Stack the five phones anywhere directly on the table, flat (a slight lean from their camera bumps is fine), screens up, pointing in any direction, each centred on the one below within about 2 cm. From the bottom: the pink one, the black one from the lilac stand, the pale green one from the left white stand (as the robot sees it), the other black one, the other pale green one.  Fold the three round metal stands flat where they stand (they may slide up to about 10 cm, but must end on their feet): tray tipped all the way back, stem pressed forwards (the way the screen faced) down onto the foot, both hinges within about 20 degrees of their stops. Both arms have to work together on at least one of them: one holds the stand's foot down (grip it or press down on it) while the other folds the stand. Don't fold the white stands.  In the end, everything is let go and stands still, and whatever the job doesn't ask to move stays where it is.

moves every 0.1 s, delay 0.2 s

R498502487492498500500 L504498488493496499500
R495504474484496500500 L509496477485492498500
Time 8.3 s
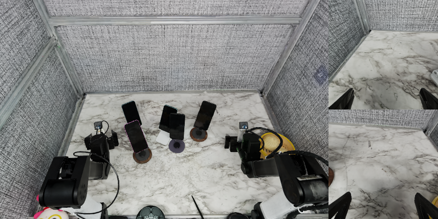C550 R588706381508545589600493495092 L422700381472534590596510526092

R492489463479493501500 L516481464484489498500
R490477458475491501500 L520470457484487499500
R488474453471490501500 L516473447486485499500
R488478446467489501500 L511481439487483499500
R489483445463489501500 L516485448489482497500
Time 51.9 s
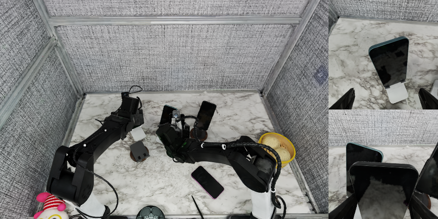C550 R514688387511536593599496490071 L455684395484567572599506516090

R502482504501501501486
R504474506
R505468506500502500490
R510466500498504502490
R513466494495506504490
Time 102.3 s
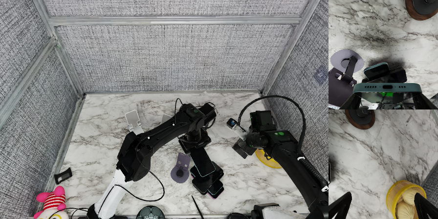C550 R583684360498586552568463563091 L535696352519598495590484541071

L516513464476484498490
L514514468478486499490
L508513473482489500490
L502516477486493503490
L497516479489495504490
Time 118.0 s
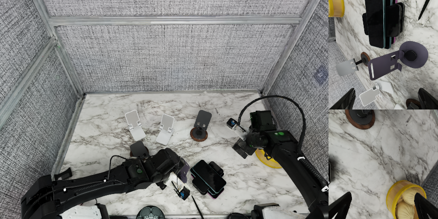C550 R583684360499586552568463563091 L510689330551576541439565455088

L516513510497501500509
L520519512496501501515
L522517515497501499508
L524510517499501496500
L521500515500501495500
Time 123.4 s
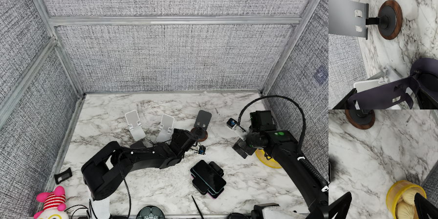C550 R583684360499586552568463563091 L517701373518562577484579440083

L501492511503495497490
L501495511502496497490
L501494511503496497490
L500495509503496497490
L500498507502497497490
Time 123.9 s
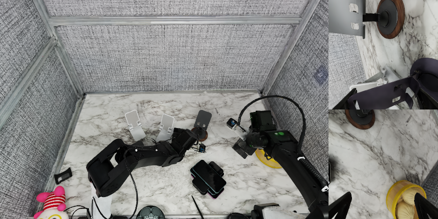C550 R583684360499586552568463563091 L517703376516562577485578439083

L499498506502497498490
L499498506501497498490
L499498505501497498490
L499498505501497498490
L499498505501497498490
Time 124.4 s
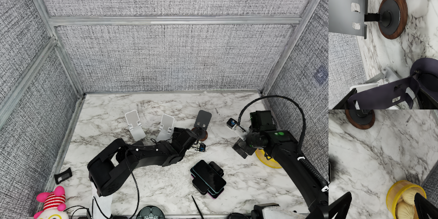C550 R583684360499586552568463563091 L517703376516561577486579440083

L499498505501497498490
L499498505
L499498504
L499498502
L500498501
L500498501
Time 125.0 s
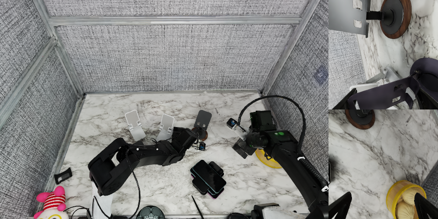C550 R583684360499586552568463563091 L517703377515561578489579440083

L500498501
L500498501
L500498501
L500498500
hold
hold
hold
hold
L501498500
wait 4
L497512494497501505490
L494526488494502509490
L494528486498503509490
L493530484502503509490
L492529482506503508490
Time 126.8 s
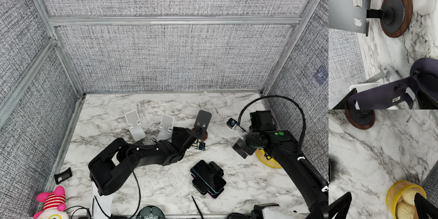C550 R583684360499586552568463563091 L517703378514561578489579440083

L492527481508503507490
L492526480508503506490
L493525480508503506490
L493525477511504506490
L493525475515504506490
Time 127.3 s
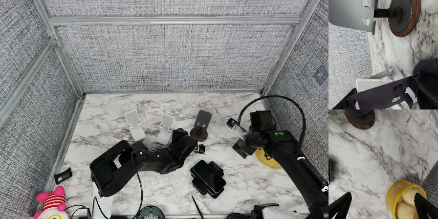C550 R583684360499586552568463563091 L516702376514546587491589454083

L492532473516504507490
L491537472515504508490
L488547474506505513490
L486554475497505518490
L487555478488506521490
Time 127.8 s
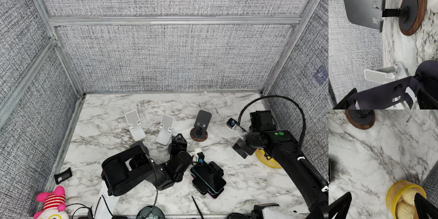C550 R583684360499586552568463563091 L515703371514522597496598478083

L486559477482506523490
L485559477478507524490
L485559475476507525490
L485559475474508525490
L484559474474508525490
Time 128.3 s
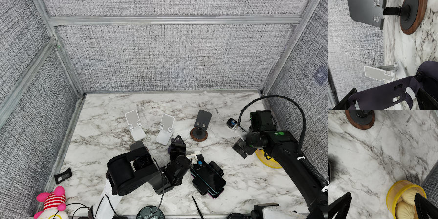C550 R583684360499586552568463563091 L515703370513520597498598480083

L484559474473508524490
L483559474472507523490
L482558473471507523490
L481557473471507522490
L481557471470508521490
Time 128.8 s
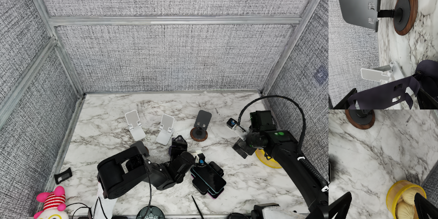C550 R583684360499586552568463563091 L516703369513532594495595469083

L481557471470507520490
L480557470469507520490
L479557469469507519490
L478557467468507519490
L478557466467507518490
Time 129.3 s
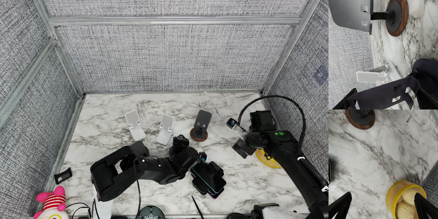C550 R583684360499586552568463563091 L517703368512544589492590457083

L478555466467507518490
L479554465467507517490
L482548470472506514490
L486542474477506512490
L487539475484506510490
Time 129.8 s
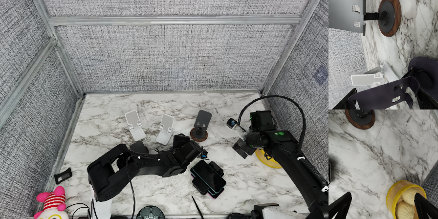C550 R583684360499586552568463563091 L517703369511556582490583445083

L489537476489506508490
L490534478494505507490
L490532481498505506490
L490531480501505506490
L491529480503505506490
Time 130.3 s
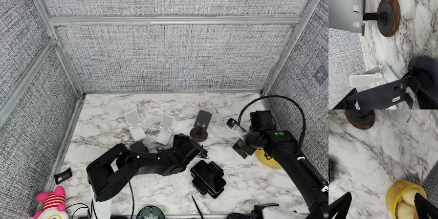C550 R583684360499586552568463563091 L517703369511556582491583444083

L492528480505505506490
L492526482506505506490
L492529479510505506490
L491532478513505507490
L491532481509504508490
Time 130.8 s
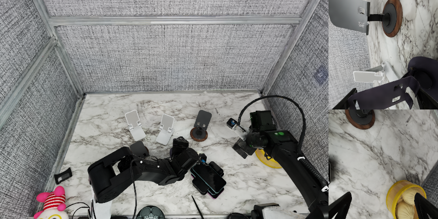C550 R583684360499586552568463563091 L517703366514544589494590456083

L490534484503504510490
L490536485498505513490
L489538485495505514490
L488541484494505515490
L487543484493506516490
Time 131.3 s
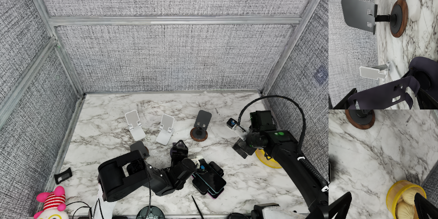C550 R583684360499586552568463563091 L516704363515529595497596471083

L486546483492506516490
L485548483492506517490
L486547483491506518490
L486546483491505518490
L486546484490505519490
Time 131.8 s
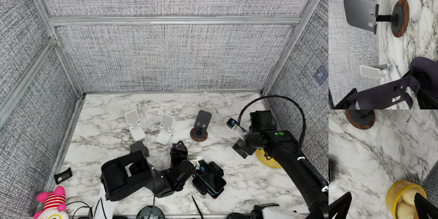C550 R583684360499586552568463563091 L516705363515526595498596474083

L486546484490506519490
L486546484490506519490
L486546484490506519490
L486546484490506519490
L486546484490506519490
L489540485497504518490
L492535487503503517490
L490541486501504519490
L487546485497505521490
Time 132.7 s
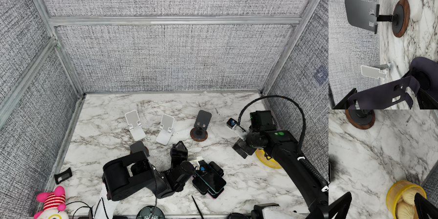C550 R583684360499586552568463563091 L516705363514524596498597476083

L484550484488506523490
L481555482481506525490
L480555482477506525490
L480556481475507526490
L480556480474507525490
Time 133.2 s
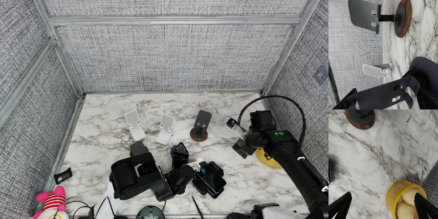C550 R583684360499586552568463563091 L517705362513520597498598480083

L480556479474508524490
L479557479474508524490
L479557478473508524490
L478557477472507523490
L478557476471507523490
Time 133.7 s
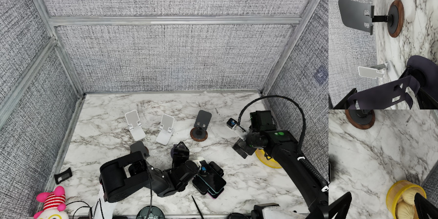C550 R583684360499586552568463563091 L517705362513532594496595469083

L478555476471507521490
L478554476472507520490
L483546480477507516490
L487538484483507513490
L488537483491507512490
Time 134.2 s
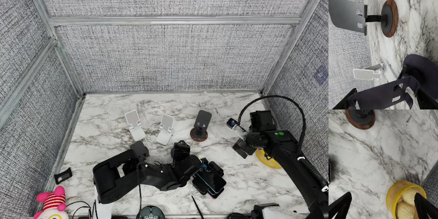C550 R583684360499586552568463563091 L517705362511543590493590458083

L489535481497507510490
L488536481497507511490
L488536484495506512490
L489535485493505513490
L489535485492505513490
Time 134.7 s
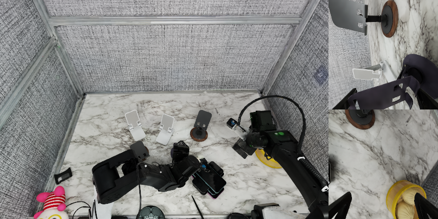C550 R583684360499586552568463563091 L517705362513541590495591459083

L489535485492505513490
L489535485492505513490
L488534486493505513490
L489532487492504512490
L489532487492504513490
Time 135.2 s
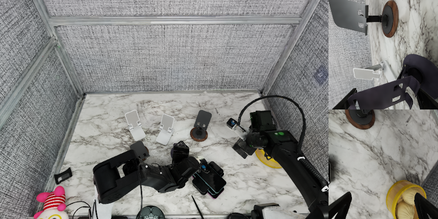C550 R583684360499586552568463563091 L517706362513540591495592460083

L489532488492504513490
L489532487492504513490
L490534486496505513490
L491537484501505514490
L489542483499505516490
L486546483495505518490
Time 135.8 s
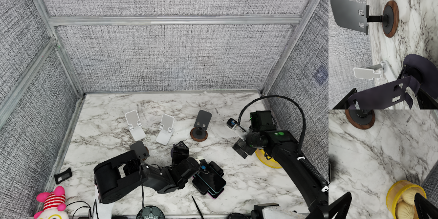C550 R583684360499586552568463563091 L517706361513537592496593463083

L483549482484506520490
L480553480476507522490
L479553479470507523490
L479553477466507523490
L479553475464507522490
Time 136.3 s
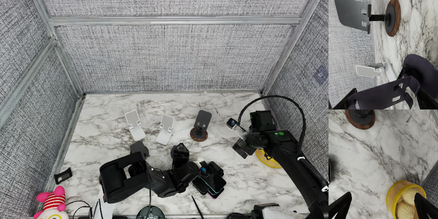C550 R583684360499586552568463563091 L517706361512534593496594466083

L478553474463507521490
L477553472462507520490
L477553471462507519490
L476552469461507518490
L476552468460506517490
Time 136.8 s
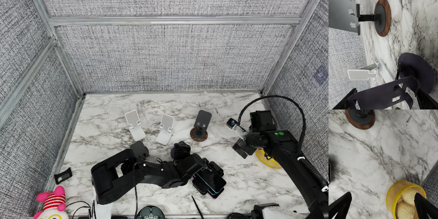C550 R583684360499586552568463563091 L517706361509551585492586450083

L475551467459506517490
L475551465458506516490
L474550463458505516490
L474549462457504516490
L474547461456503516490
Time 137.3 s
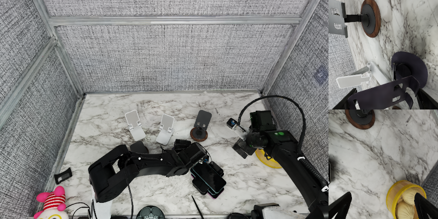C550 R583684360499586552568463563091 L518706362508569572489572432083

L474546460454503516490
L474544459453502515490
L475542459453502515490
L476540460453501514490
L477538461454501513490
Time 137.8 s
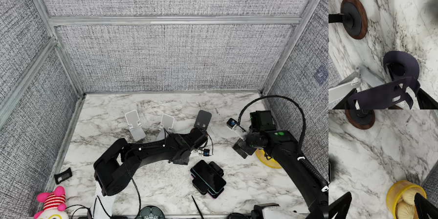C550 R583684360499586552568463563091 L518707363505586550486550415083

L478536462454501513490
L480534464455501512490
L482533468457501512490
L485532472460500511490
L488535475466500510490
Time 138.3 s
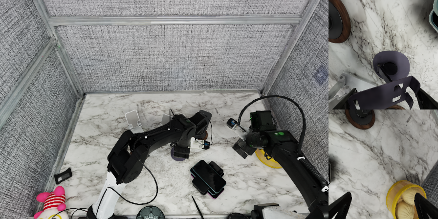C550 R583684360499586552568463563091 L518708364500598519485519403083

L491538479472500508490
L492540480479500507490
L492542481484500507490
L492543480487500506490
L492544479487500506490
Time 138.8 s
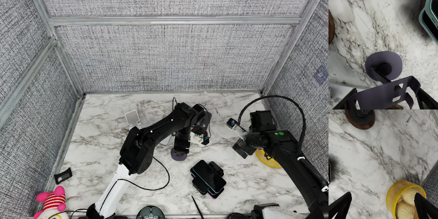C550 R583684360499586552568463563091 L518708364498600497485496401083

L492545478487499506490
L493541482489499506490
L493539484491500506490
L493539484491500506490
L493539485491499506490
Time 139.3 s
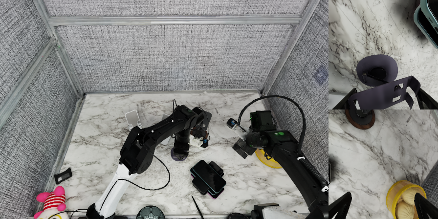C550 R583684360499586552568463563091 L517712361498600491485491402083

L493538486491499505490
L493539488492499505490
L493540489492499505490
L493537490492499505490
L493536491492499505490
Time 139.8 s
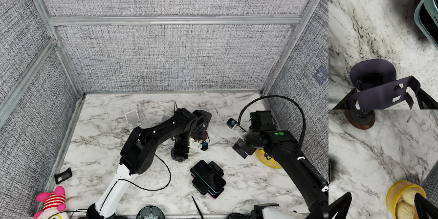C550 R583684360499586552568463563091 L517716360497599490484489402083

L493536491493499505490
L493536491493499505490
L492536492493499505490
L492537492493498505490
L492537492493499505490
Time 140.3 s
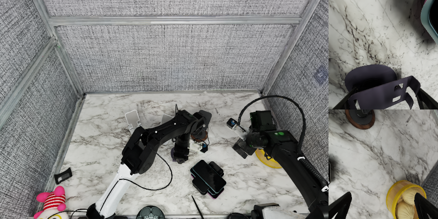C550 R583684360499586552568463563091 L517719359496599488484488402083

L492536491493499505490
L492536491493499505490
L491536491493499505490
L491536491493499505490
L491536491493499505490
L492536490493499505490
L492536490493499505490
L494527493494499504490
L495517496496499503490
L498508498498499501490
L501499501500500500490
L500499501500500500514
L500499501500500500510
L498491499499499501508
L495482498498499502500
R497498506503507503500 L496467501500496500500
R493496514507514506500 L496457504502494498500
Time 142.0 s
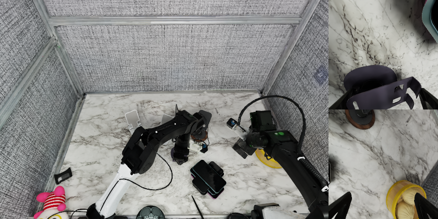C550 R583684360499586552568463563091 L517720359496599488484488402091

R487496520509521509500 L490457506505488495500
R481498524511524511500 L484456506508483492500
R479501524511526512500 L473456506510477490500
R479502524512528513500 L469456510513474487500
R480502524513529514500 L469461511513473487500
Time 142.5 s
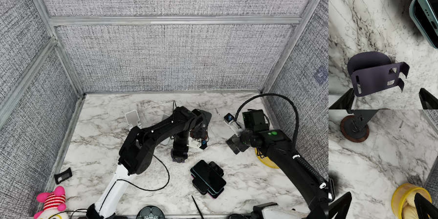C550 R578683365500582558579465549091 L514712358497599489492489401091

R480501525514530514500 L470466510513474487500
R481500524514530514500 L471470509512474488500
R481500524514530513500 L470471508512474488500
R481497525514529513500 L470469508512474488500
R481493526515529513500 L469469508513474488500
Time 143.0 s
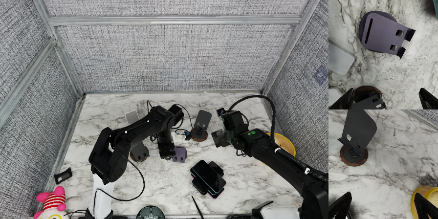C550 R567686371508575565594472521091 L498703358507600500521498402091

R480489528517529514500 L468469508513474488500
R479488527517529514500 L467470508513474489500
R479490526516528513500 L467471508512474489500
R480492524515528512500 L466471508512474489500
R481493523515526511500 L466472507512474489500
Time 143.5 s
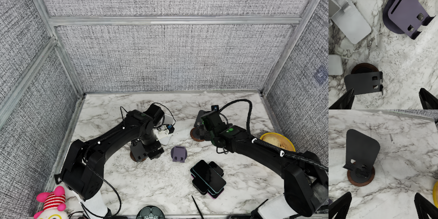C550 R557688379518569570598484490091 L484696357514598513549504413091

R482495520513525510500 L465472506512474490500
R485496516510520507500 L466473506513474490500
R488496513508516505500 L465473506513475490500
R494497509506511502500 L464474506513475490500
R498497506505508500500 L464473507513475490500
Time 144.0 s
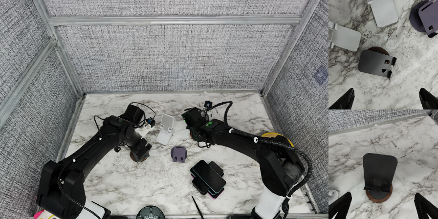C550 R546688388527563573594500465091 L470690357517595527574506433091

R502498503503506499500 L465473506513475490500
R503497501502504498500 L467474506512476491500
R503497501502504497500 L477479505510482493500
R503497501502503497500 L480481505510485493500
R502497501502503497500 L482483505509487494500
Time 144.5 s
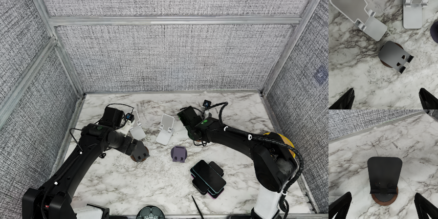C550 R544688389530562573591505459091 L456684357515590541591504458091

R502498501502502497500 L481482504510487494500
L485481505510489495500
L488482504509491496500
L490483505508492496500
L490484505508492497500
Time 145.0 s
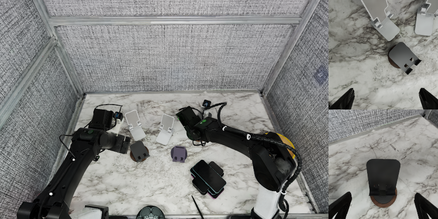C550 R544687390533559573590503457091 L449682357512588546596502471091

L490484504508492497500
L491484504509494497500
L491485504508494497500
L492486504508495498500
L495486504508496498500
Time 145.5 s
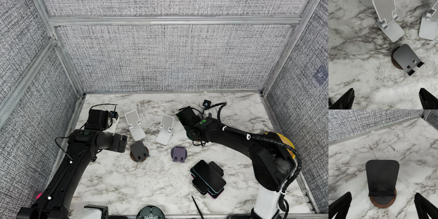C550 R545687390534559573590503457091 L446681357510587549597501478091

L497486504507497498500
L498486505507497498500
L498486505507497498500
L498486505507497498500
L498486505507497498500
